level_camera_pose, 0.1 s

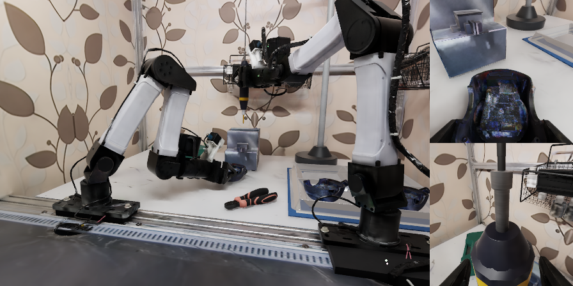R 97 -53 942, -49 3 87, 87 1 49, 67. L 31 248 836, 69 26 68, 70 0 -71, 76. Camera 287, 0 18 98, 100 0 0
R524487486451503587587501549067 L508562459569526568570500429076

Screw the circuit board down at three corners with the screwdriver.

R524487486451503587587501549066 L508563459569528567570500429064
